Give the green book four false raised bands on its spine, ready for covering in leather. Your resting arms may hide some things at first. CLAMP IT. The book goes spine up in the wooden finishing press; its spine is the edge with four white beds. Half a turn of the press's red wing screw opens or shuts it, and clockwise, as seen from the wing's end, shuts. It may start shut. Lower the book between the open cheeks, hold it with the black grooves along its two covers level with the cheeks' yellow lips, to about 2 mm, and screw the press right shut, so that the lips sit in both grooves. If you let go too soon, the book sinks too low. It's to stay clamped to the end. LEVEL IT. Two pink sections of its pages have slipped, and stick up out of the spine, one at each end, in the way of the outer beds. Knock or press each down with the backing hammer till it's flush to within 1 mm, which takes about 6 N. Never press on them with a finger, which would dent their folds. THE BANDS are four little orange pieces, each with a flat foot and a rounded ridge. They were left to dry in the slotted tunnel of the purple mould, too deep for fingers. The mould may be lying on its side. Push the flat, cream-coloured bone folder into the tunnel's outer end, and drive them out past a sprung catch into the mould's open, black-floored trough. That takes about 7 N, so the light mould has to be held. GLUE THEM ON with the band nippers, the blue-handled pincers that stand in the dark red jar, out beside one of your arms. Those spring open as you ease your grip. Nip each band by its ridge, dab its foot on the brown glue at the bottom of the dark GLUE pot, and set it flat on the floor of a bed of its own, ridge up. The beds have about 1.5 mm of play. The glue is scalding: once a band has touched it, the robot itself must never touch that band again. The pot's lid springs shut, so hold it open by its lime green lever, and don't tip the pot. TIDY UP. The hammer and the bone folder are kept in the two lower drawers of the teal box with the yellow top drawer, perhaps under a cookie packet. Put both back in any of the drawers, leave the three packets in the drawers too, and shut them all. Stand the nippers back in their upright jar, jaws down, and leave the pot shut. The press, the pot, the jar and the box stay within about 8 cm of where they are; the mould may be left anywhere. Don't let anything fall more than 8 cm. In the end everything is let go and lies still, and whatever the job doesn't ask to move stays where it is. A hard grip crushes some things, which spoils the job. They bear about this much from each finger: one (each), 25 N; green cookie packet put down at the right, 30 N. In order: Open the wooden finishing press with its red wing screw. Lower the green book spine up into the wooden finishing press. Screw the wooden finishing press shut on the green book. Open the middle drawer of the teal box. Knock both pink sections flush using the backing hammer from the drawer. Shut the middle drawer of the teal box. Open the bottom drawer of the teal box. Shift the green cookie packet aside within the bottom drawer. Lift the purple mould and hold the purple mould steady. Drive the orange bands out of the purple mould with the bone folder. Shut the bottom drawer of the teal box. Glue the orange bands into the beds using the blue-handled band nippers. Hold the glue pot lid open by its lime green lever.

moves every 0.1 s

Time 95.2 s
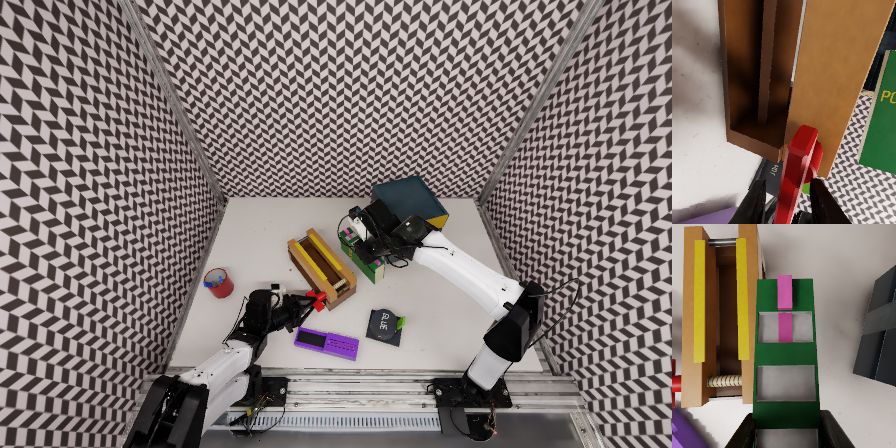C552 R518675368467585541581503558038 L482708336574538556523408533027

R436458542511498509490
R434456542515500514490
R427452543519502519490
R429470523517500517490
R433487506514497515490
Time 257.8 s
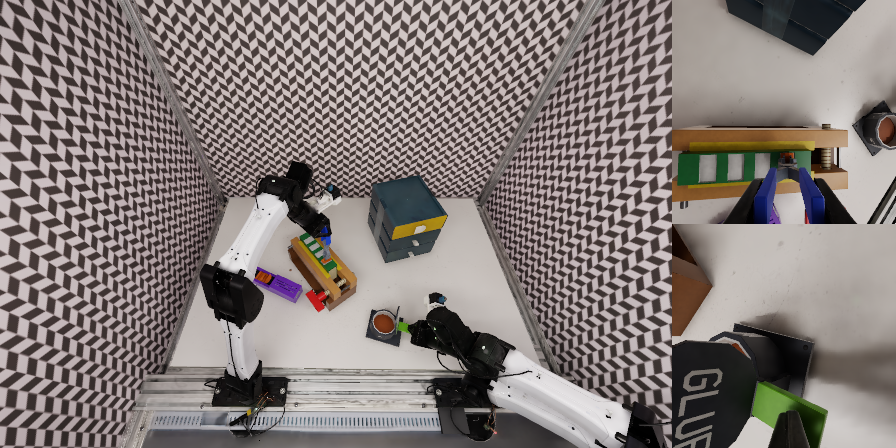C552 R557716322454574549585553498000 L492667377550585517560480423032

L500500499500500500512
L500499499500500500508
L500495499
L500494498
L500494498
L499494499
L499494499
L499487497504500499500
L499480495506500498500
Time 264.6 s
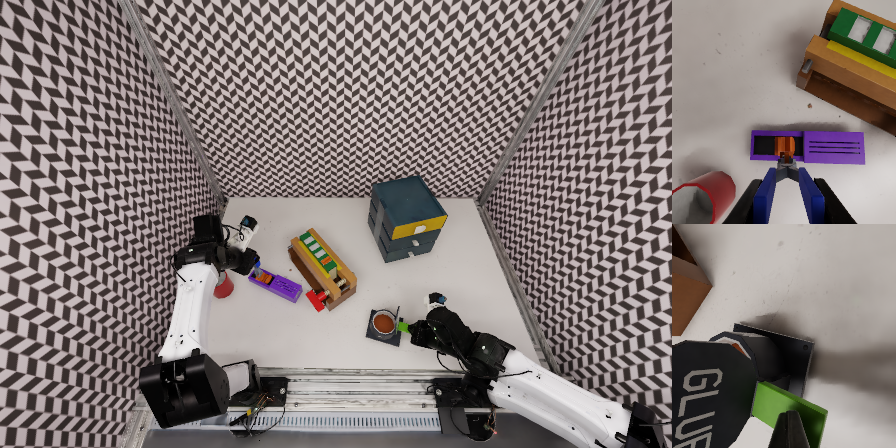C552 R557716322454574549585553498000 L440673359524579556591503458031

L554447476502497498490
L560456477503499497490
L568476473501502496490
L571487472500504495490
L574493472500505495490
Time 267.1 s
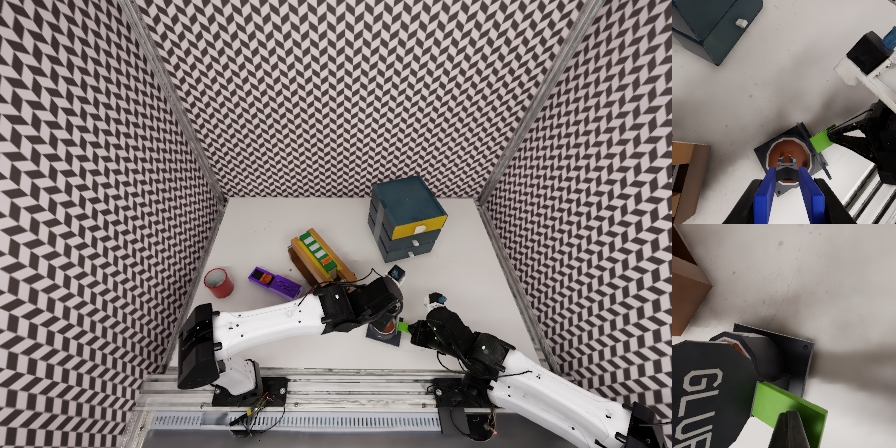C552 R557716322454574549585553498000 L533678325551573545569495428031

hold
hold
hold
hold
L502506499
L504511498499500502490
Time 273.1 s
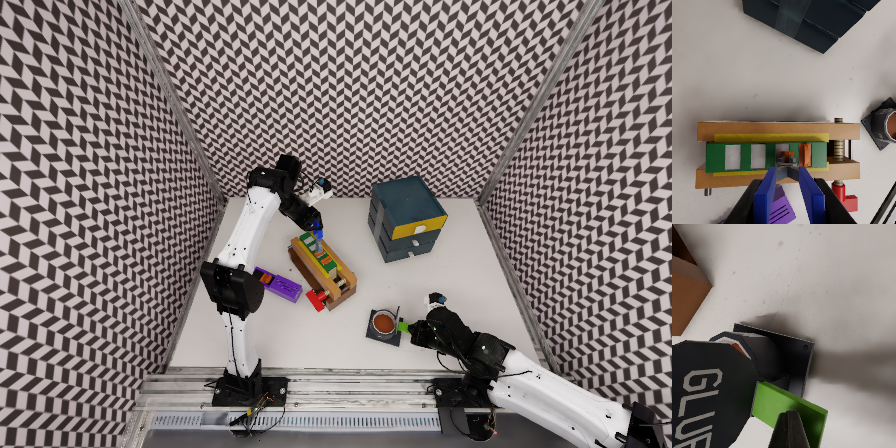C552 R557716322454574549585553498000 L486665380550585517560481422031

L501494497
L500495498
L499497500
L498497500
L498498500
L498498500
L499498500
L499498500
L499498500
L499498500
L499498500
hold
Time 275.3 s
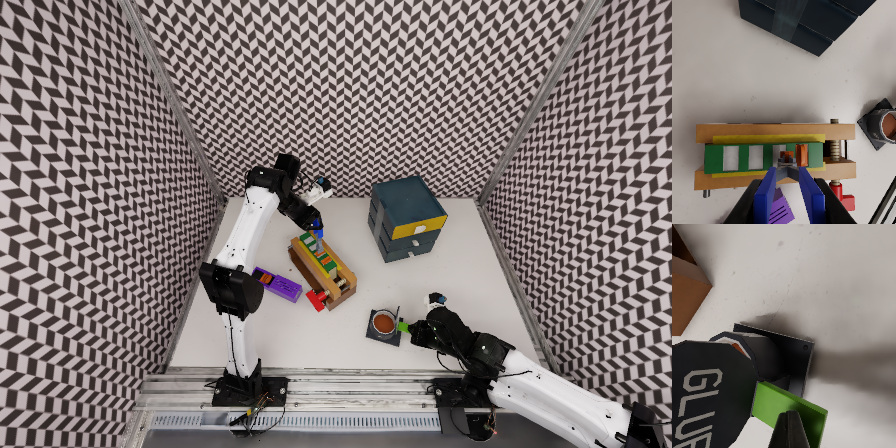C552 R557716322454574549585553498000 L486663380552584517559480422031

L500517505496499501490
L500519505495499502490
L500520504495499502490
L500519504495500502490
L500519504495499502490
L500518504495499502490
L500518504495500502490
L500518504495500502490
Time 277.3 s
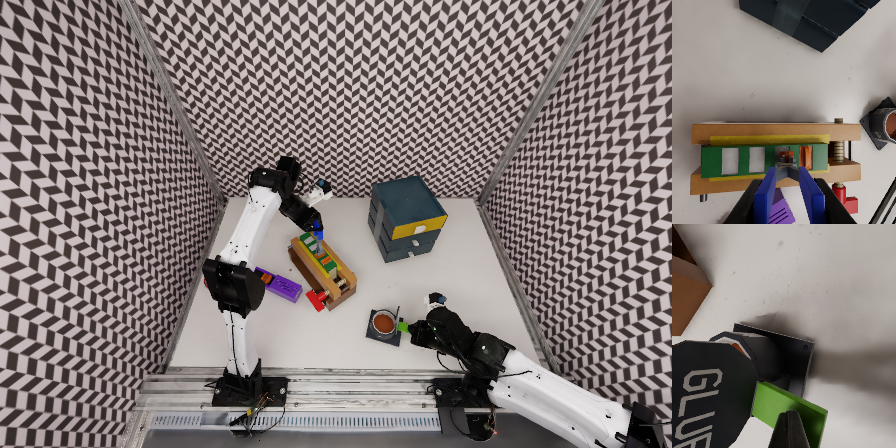C552 R557716322454574549585553498000 L486667382551585516559479422031

L495497532515498504490
L494495535516498504490
L494495536517498504490
L493495537517498504490
L493495537517498504490
L493495537517498504490
L493496534516498503490
L494497532514498503490
L495498526511498502490
L496499521509498502490
L497499518507499501490
L498500515506499501490
L499500512505499501490
L500500509503499500490
L501501507502500500490
L501501506
L501501505
L502502503501500500490
L501502503
L501502504
L501502504
L501502503
L501502504
L501502504
L501502503
L501502503
L503499512505500499490
L505495520510500498490
L507493525512501498490
L508491530515501497490
L507491530515501497490
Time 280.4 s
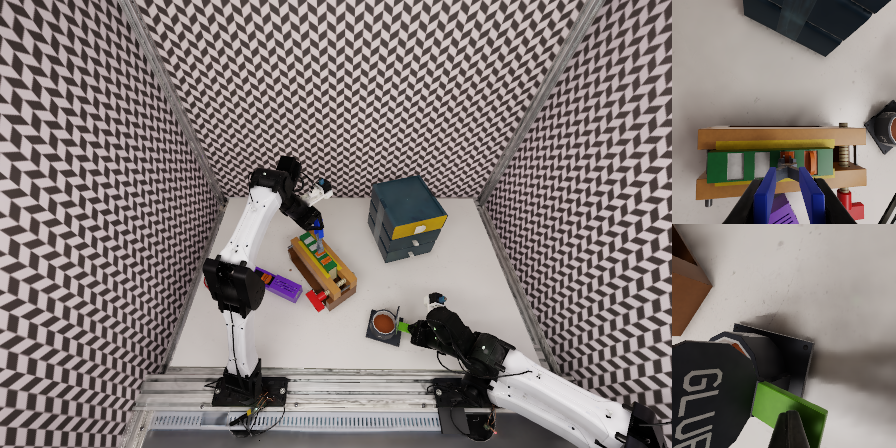C552 R557716322454574549585553498000 L486667383551584517559480422031

L507491531516501498490
L507492528514501498490
L506493526513501498490
L504495521510500499490
L503496518508500499490
L503498514507500499490
L503498514507500499490
L503499511505500500490
L501500509504500500490
L500500506502500500490
L500501505
L501501503501500501490
L500502502
L500502502
L499502503
L500502503
L500502503
L500502502
L499502503
L499502503
L500502503
L500501501500500500490
L500500499
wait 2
L499500500500500500514
L499500499500500500512
L500499500500500500508
L501495499
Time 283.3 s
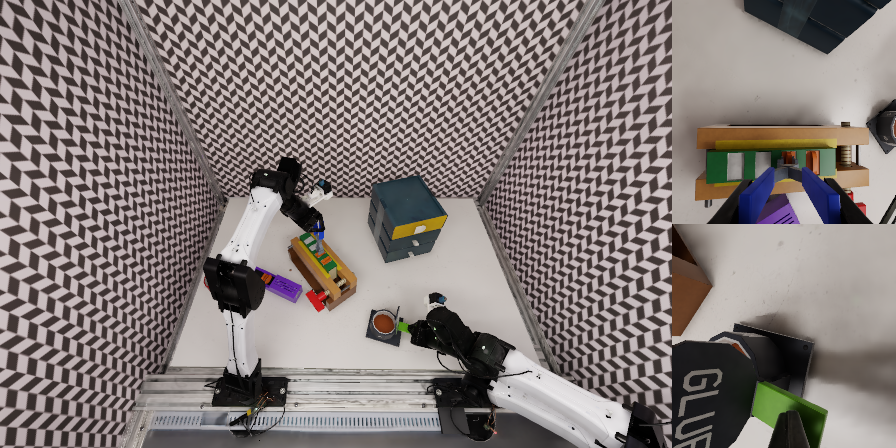C552 R557716322454574549585553498000 L486669383551585516560479422043

L501495499
L500495499
L501495499
L501495499
L500487497503500499500
L500480496505500498500
L498469494509500498493
L497458492513501497493
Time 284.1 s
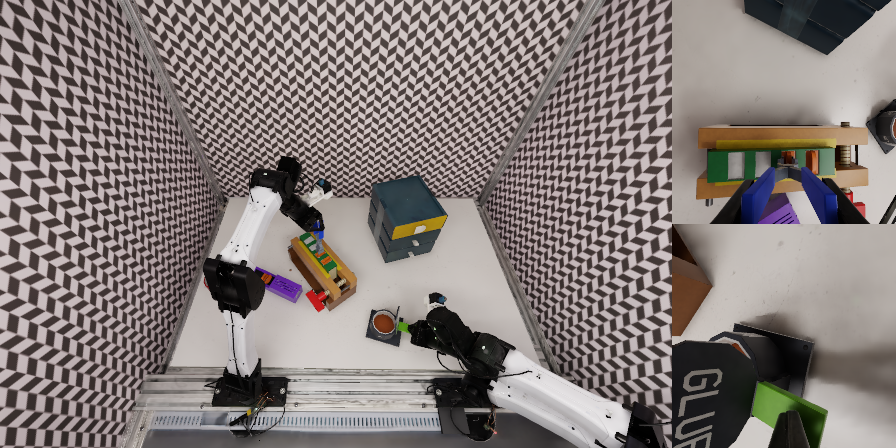C552 R557716322454574549585553498000 L486667383551584517560480422040

L487445487520499497493
L477435483525497496495
L457446481526492497500
L443460484525487498500
L432487490523483500500
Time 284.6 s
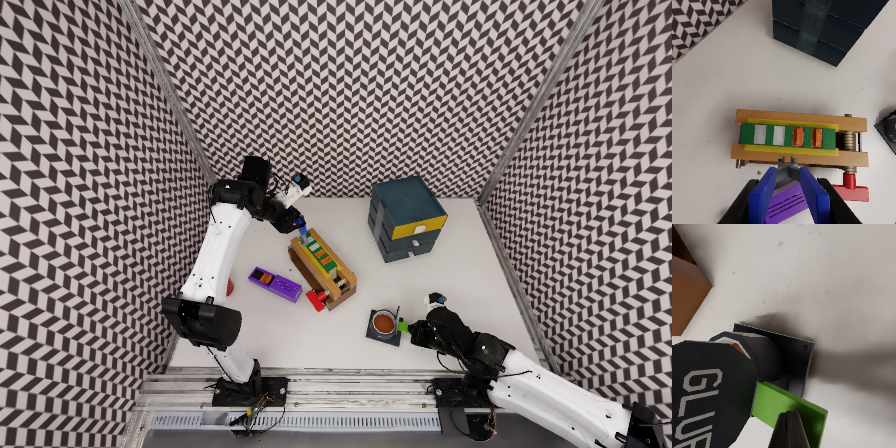C552 R557716322454574549585553498000 L471652373550577541567496426035

L428503497522480502500
L429518498521479503500
L431523499522479504500
L442537491516482504500
L451547484510484504500
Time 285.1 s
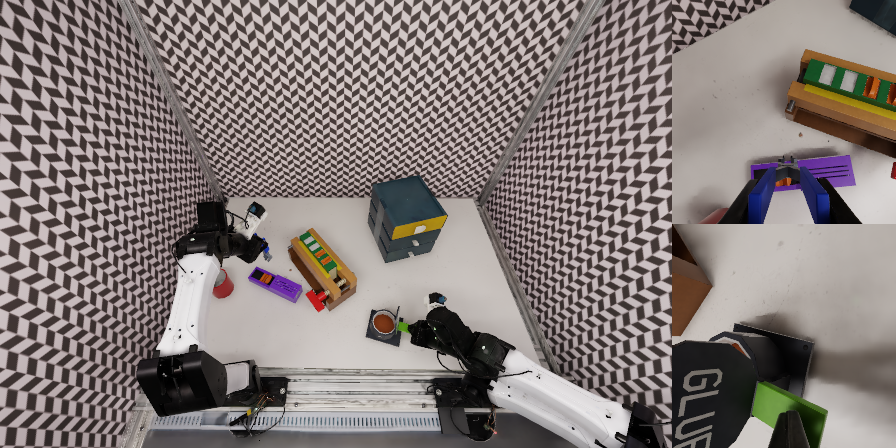C552 R557716322454574549585553498000 L443669364532573561586505449035

L468545491504489502505
L478541499500493501505
L488526511500497500507
L492521514499499500500
L495512511
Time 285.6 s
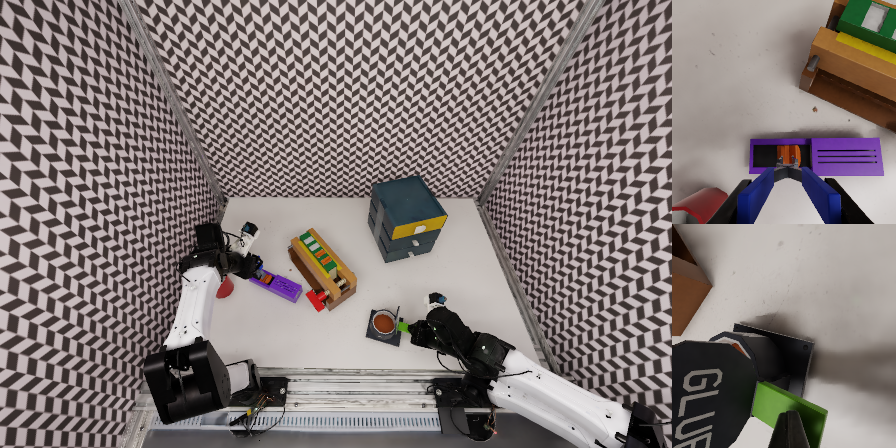C552 R557716322454574549585553498000 L437686362527577557590501455044

L497504507
L498498504504500501500
L498497503504500501500
L498498503503500501500
L498498503503500500500
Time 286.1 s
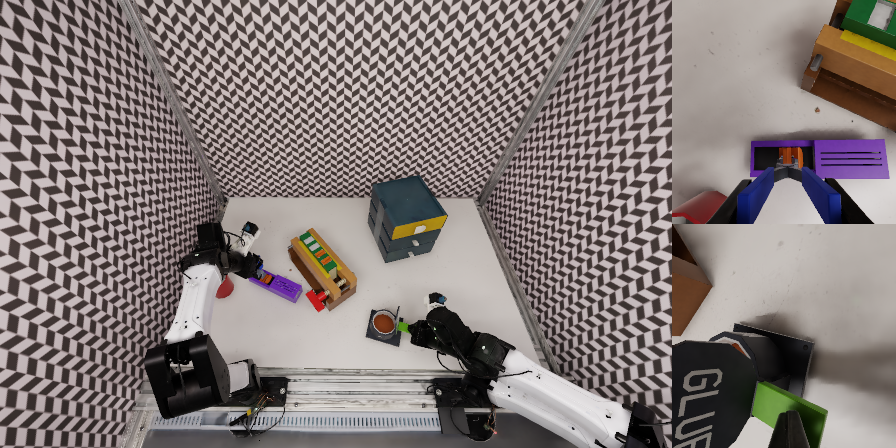C552 R557716322454574549585553498000 L436687363527577557589502455044

L498498502
L499498501
L501498501
L502497500
L502497500
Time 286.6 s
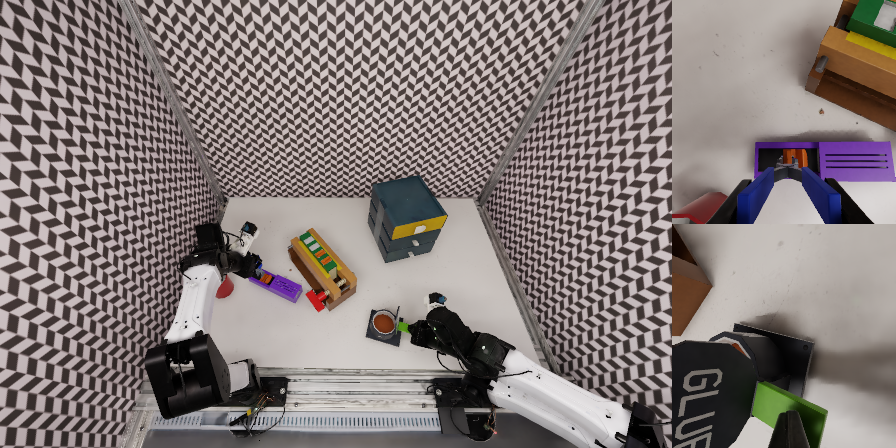C552 R557716322454574549585553498000 L436687364527577559590503456044

L502497499
L502498499
L502499500
hold
hold
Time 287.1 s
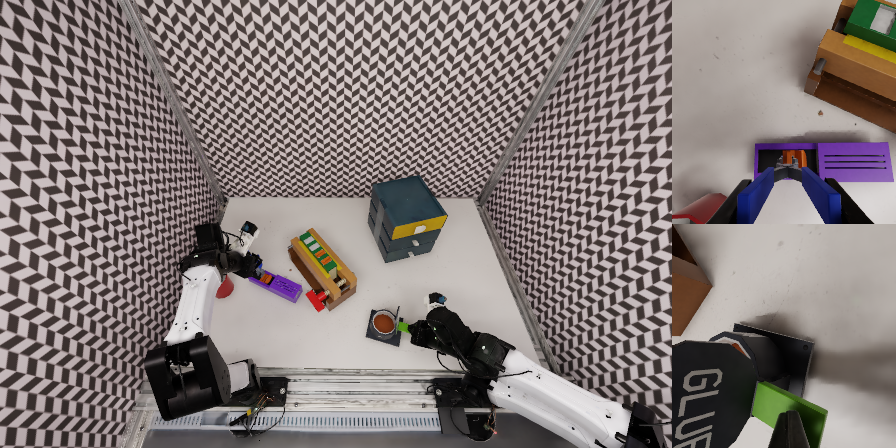C552 R557716322454574549585553498000 L436686364527576559590503455044

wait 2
L500505501498499500500
L500510503497499500500
L499515505495499500500
L498520506494499500500
L498517505495499500500
L498511504497499500500
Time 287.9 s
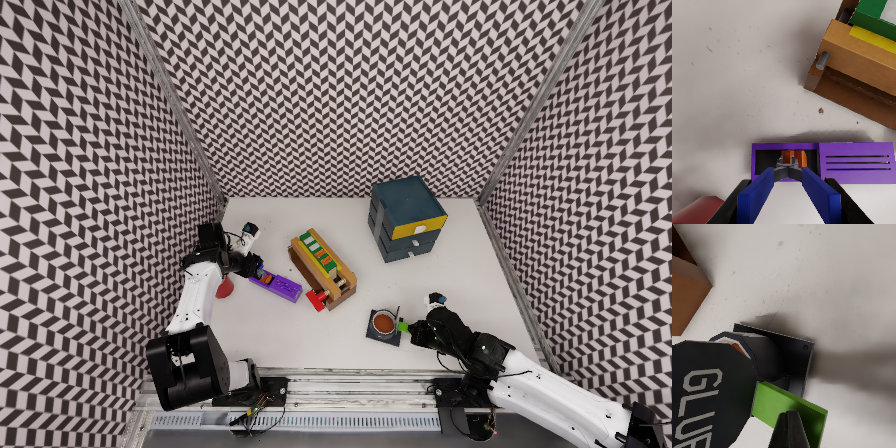C552 R557716322454574549585553498000 L436690365528578556589500455044

L499506502
L499506502
L499506501
L499506501
L499506501498499501479
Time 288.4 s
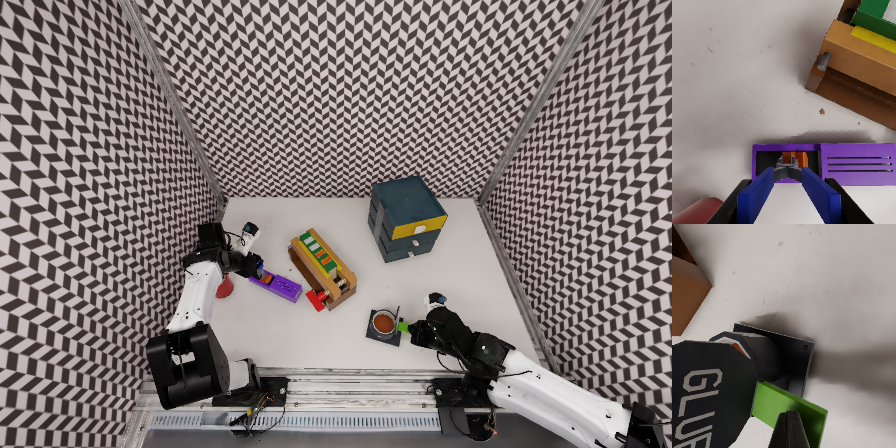C552 R557716322454574549585553498000 L436690365528578556589500455040

L499504500498499501479
L499502500499499501488
L499502500499499501493
L499502500499499501493
L499502500499499501493
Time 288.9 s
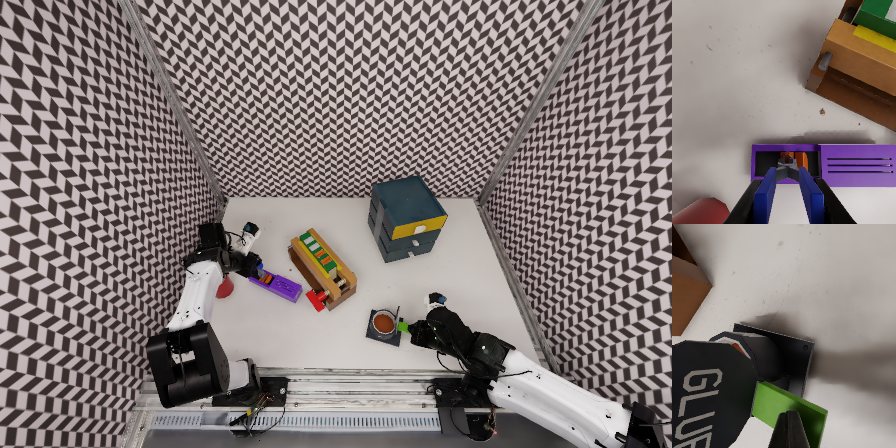C552 R557716322454574549585553498000 L436690366528578556590500456031

L499502499
L499502499
L499498497500500501490
L500494496501500502490
L500486487501498502490
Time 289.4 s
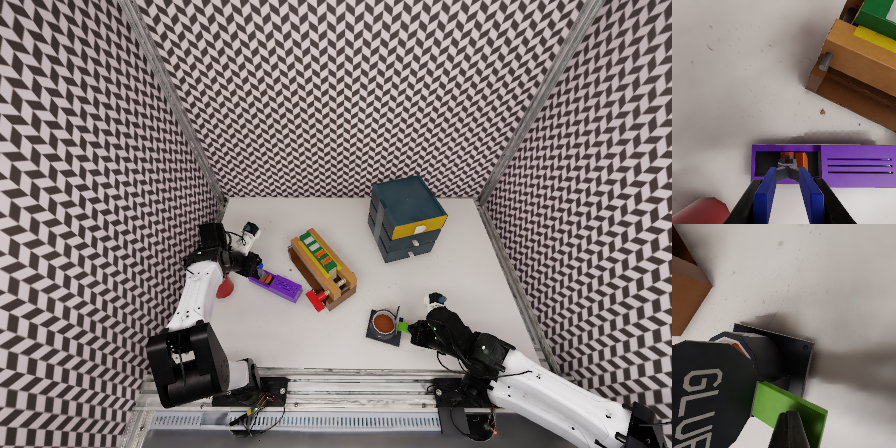C552 R557716322454574549585553498000 L436690366527578556590500456031

L501479479501496502504
L508465468498493501500
L515458460494490500490
L528442467497491499490
L535427478502492500504
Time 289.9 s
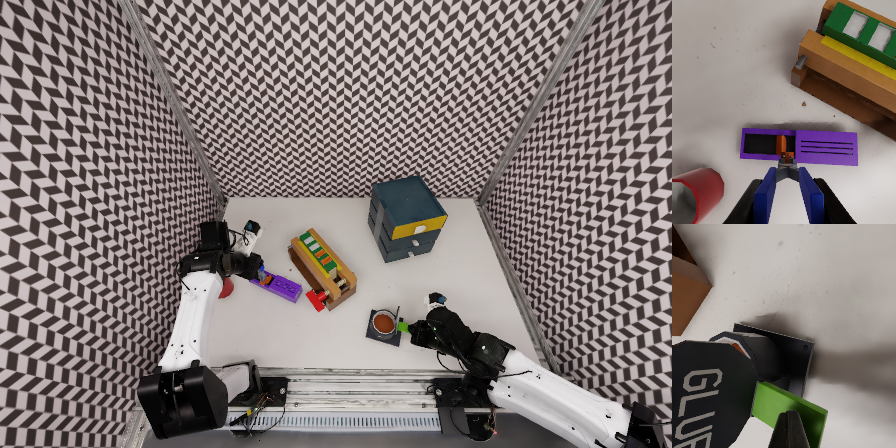C552 R557716322454574549585553498000 L443675357523579557592502461031

L549434481505497499500
L558448479505500497490
L566472472502504496490
L568483471501506496504
L571485471502508496500
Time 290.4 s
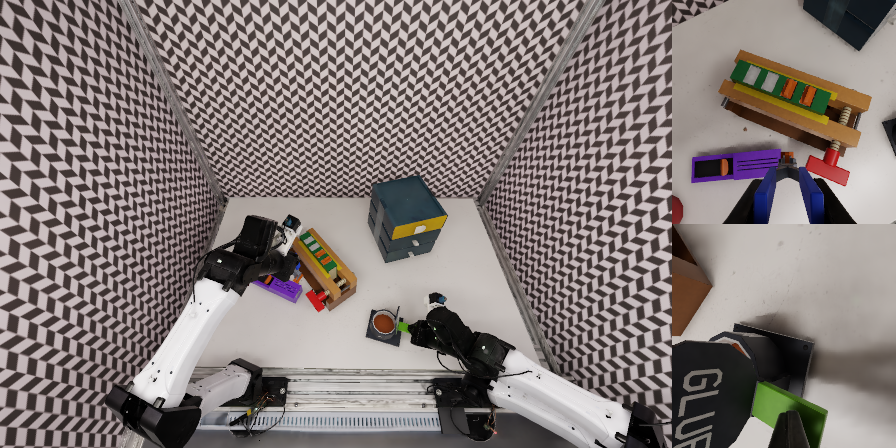C552 R557716322454574549585553498000 L474661347535575556584501446031

L572483474504509495490
L575479479505508492490
L578476486507506489504
L580479489507502486500
L581483490508500483490
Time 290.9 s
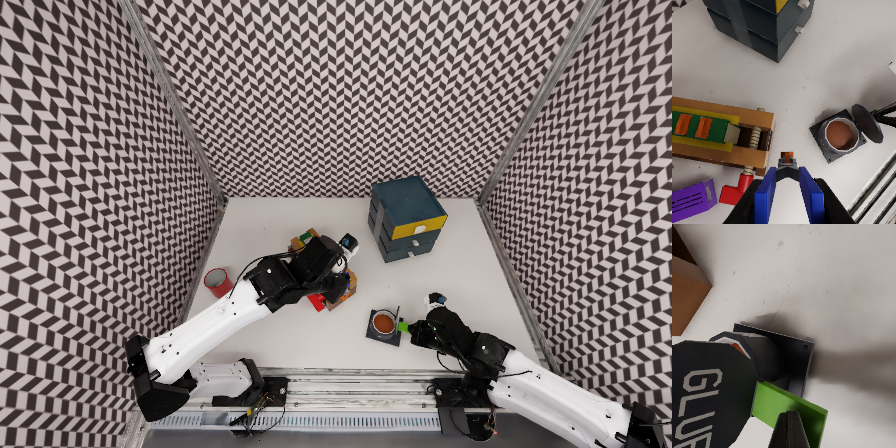C552 R557716322454574549585553498000 L508661334550573547571497430031

L573501486505498485490
L566516483503498488504
L550532483501498495500
L539539485500499501490
L524530496500498502490
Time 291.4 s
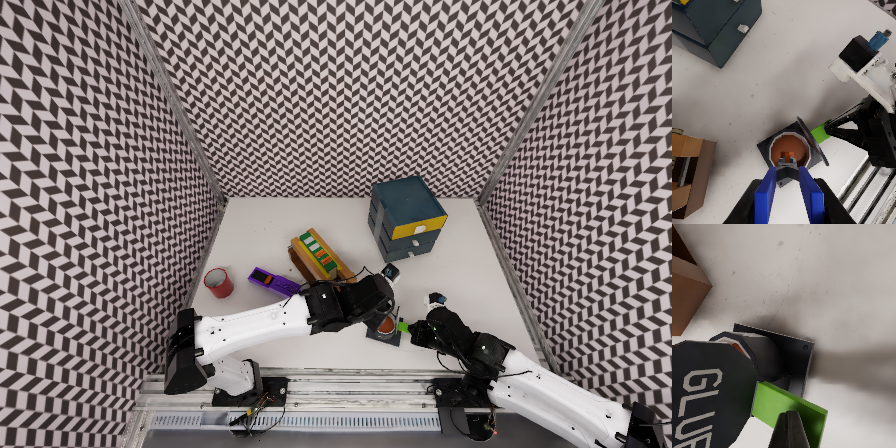C552 R557716322454574549585553498000 L530676323554573543567494426031

L515520504501497502504
L507505508502496500500
L503497508503497498490
L502493507503497498490
L501492506503498498504
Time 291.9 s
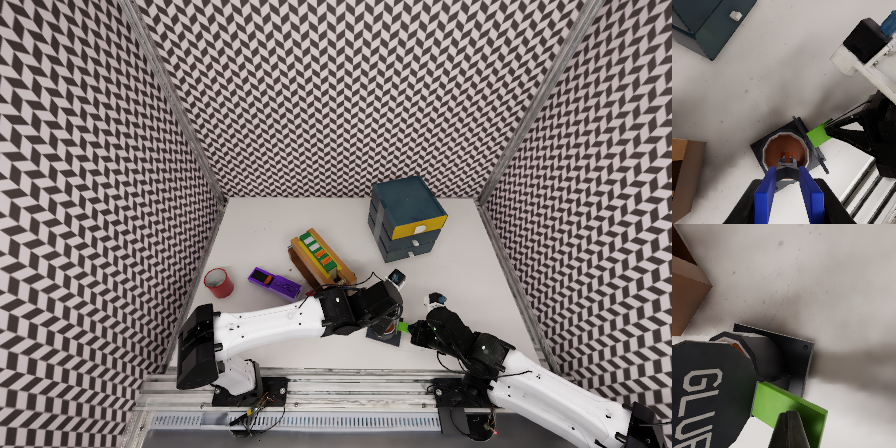C552 R557716322454574549585553498000 L533680323551574543568495427031

L500493506503498498500
L500493505502498498490
L500494505502498498490
L500495504502499499504
L500495503
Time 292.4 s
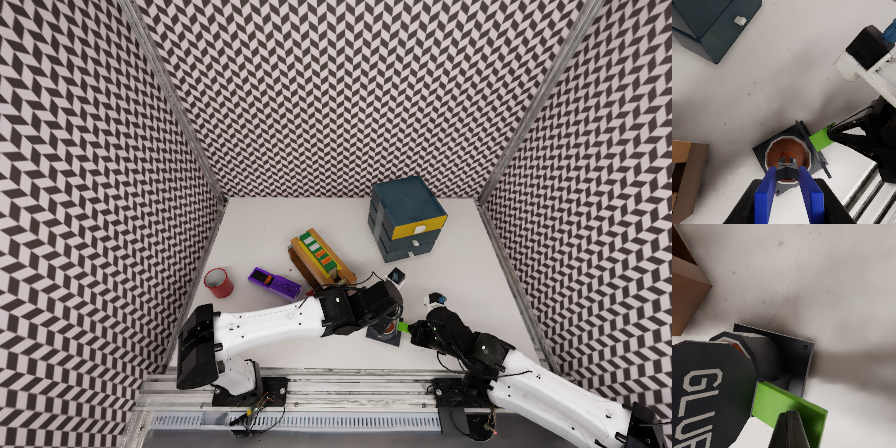C552 R557716322454574549585553498000 L533680324551573545569496428031

L500496501501500499490
L500496501
L500496500500500499504
L500497500
L500497499500500499490
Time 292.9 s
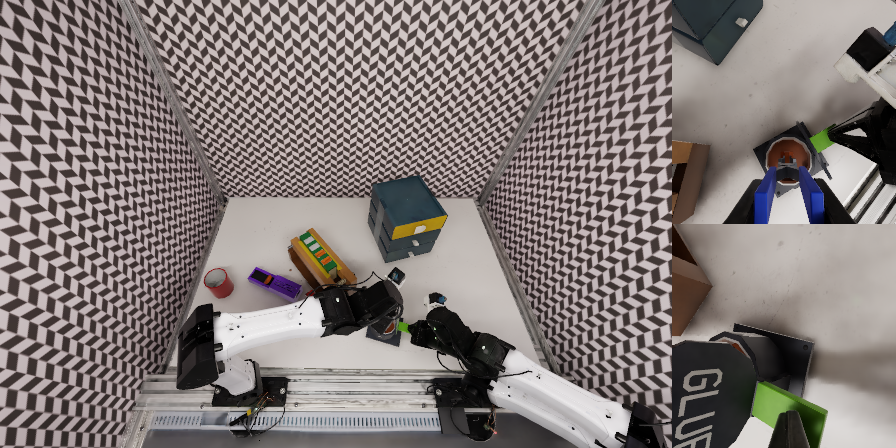C552 R557716322454574549585553498000 L533680325551573545569496428031

L500497500
L500497500500500499504
L500497500
L501497499500500499490
L501498499
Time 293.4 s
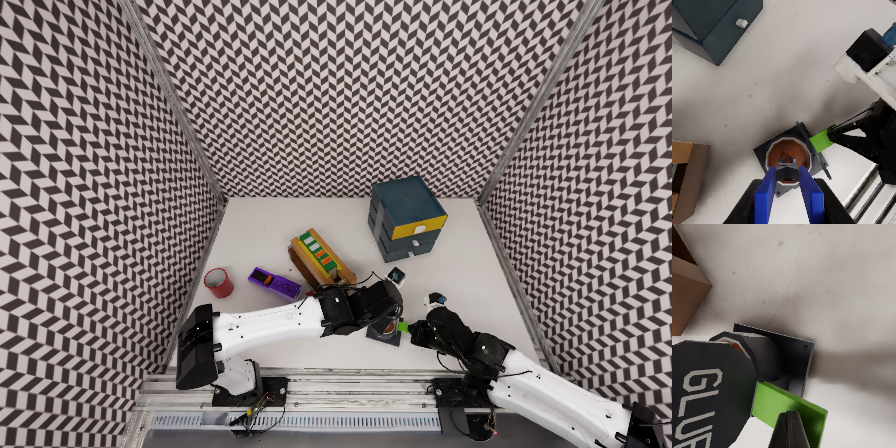C552 R557716322454574549585553498000 L533679325551573545569496428031

L500498500500500500504
hold
L503504501500500500490
L505510501499500501490
L507519502499500503504
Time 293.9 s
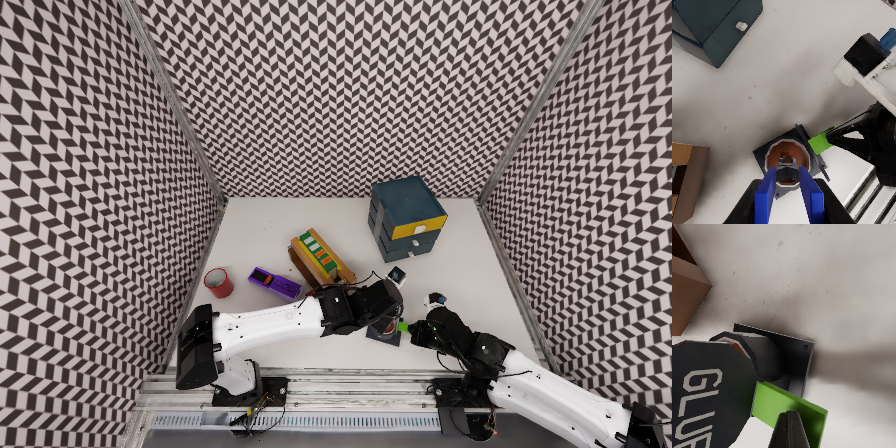C552 R557716322454574549585553498000 L534679325552572546569496428031

L508528502498500506500
L506529501498500507490
L505531501498500507490
L504527501498500506504
L504526502498500506500
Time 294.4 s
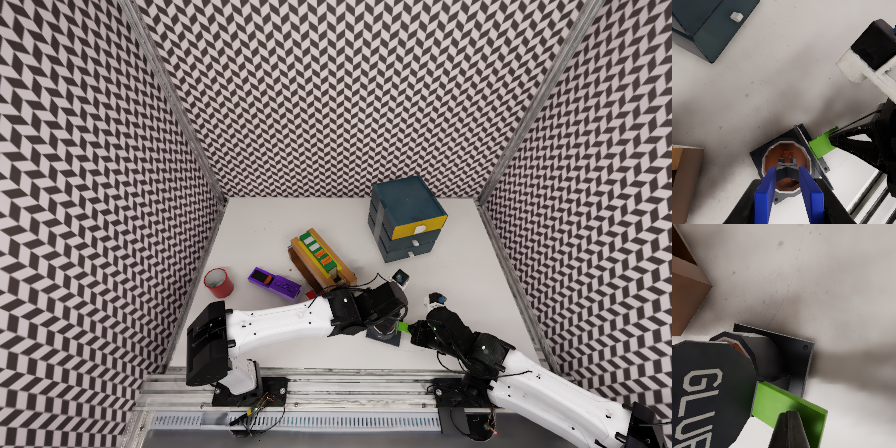C552 R557716322454574549585553498000 L536684325550574545569497428031

L503528501498500507500
L502526500498500507490
L502523500498500506490
L501520501499500505504
L501520501499500505500
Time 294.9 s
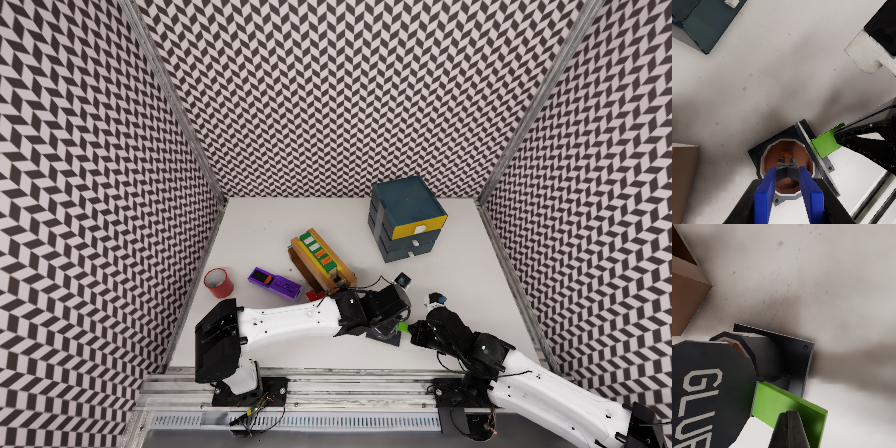C552 R557716322454574549585553498000 L537688326547577544569499428031

L501520501498500505490
L501523500498500506490
L500521500498500505504
L500517499499500505500
L500514500499500504500
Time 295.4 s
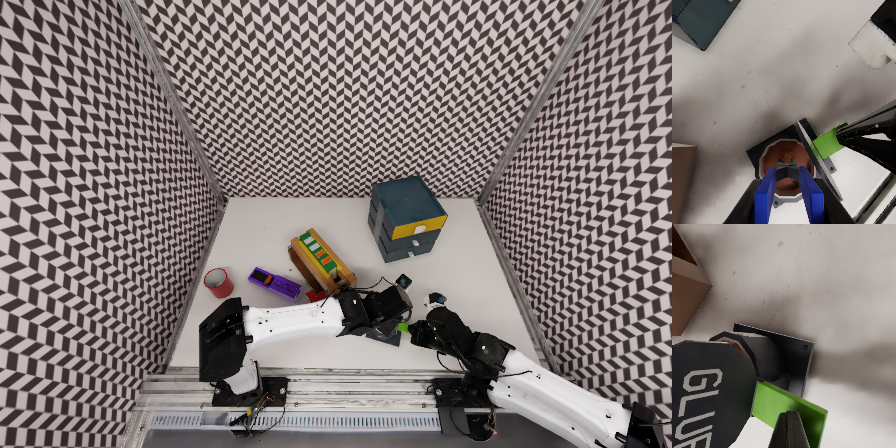C552 R557716322454574549585553498000 L537691326545578543569500428031

L499514499499500504490
L499514500499500504490
L499514500499500504504
L499513500499500503500
L498513500499500503490
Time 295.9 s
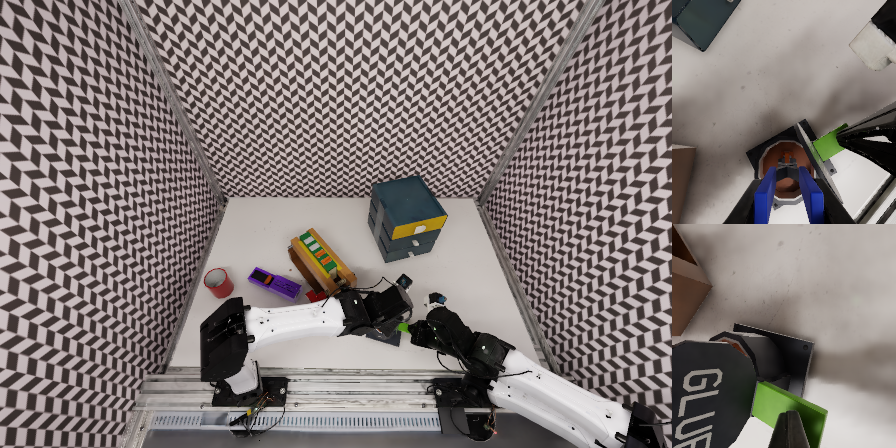C552 R557716322454574549585553498000 L538691326546578544569500428031

L498512499499500504490
L497512498499500504504
L496512498498500504500
L495512498498500504500
L495512498498500504490
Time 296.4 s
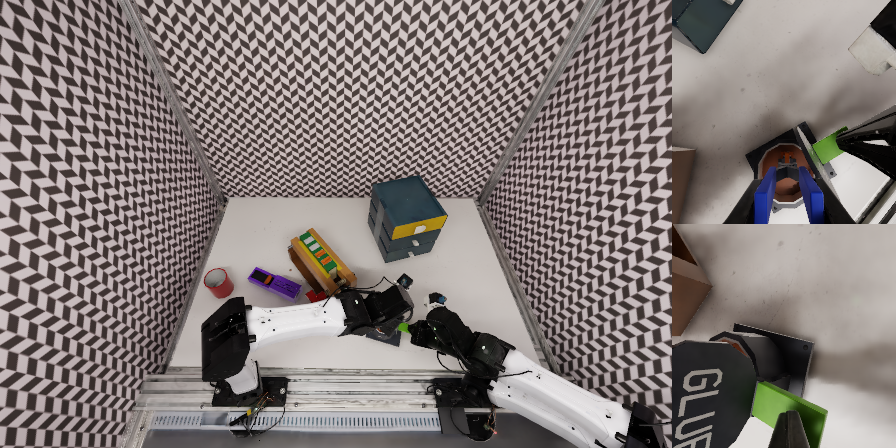C552 R557716322454574549585553498000 L538691326546577544570500428031

L493503497499500502490
L491494496499500500504
L487482494500501498500
L483470493501501495500
L472463490499505498490
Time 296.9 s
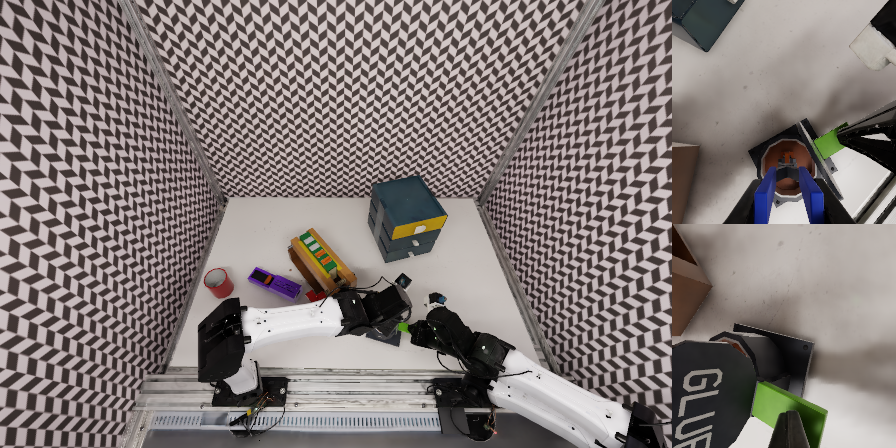C552 R557716322454574549585553498000 L536688326546577544569500428031

L466459489498508501490
L459454499495512506504
L456448512493515509500
L458438533494514505500
L461435541496515501490
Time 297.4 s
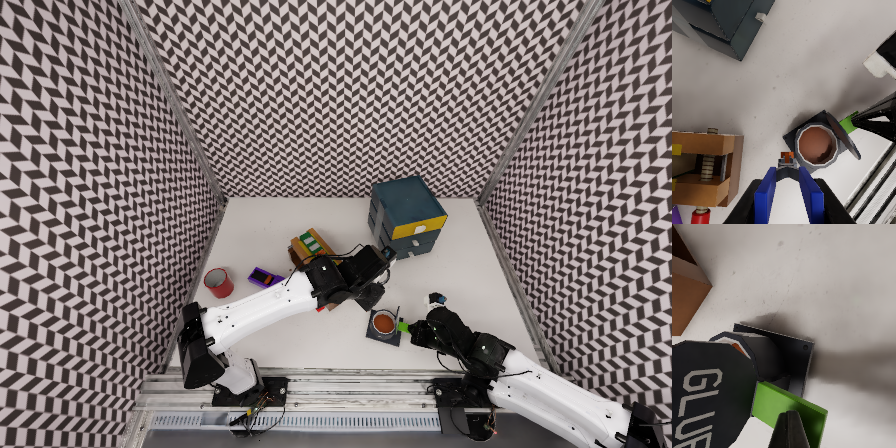C552 R557716322454574549585553498000 L523668336546580539565499424031

L460452547495514501490
L459471548493514502504
L459485548491513502500
L461486546491513500500
L464482544494515496490
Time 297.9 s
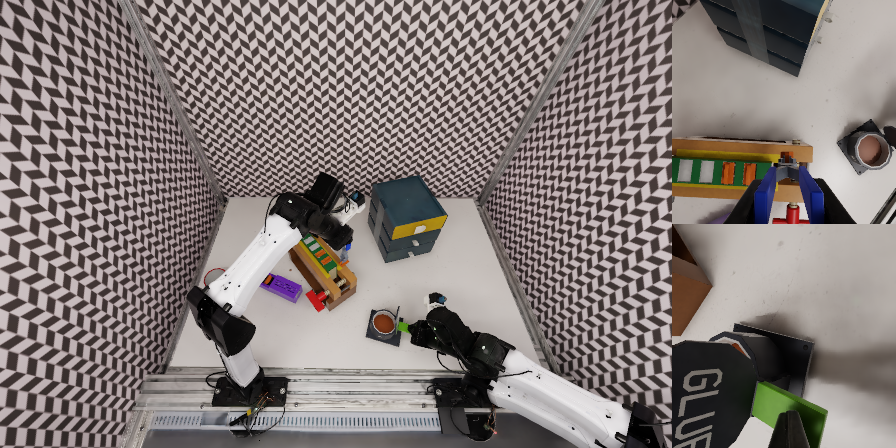C552 R557716322454574549585553498000 L505656366546582534564496423031

L466479542497517493490
L452491533496512493504
L440503525494507494500
L447515511490504496500
L464517507490504496490
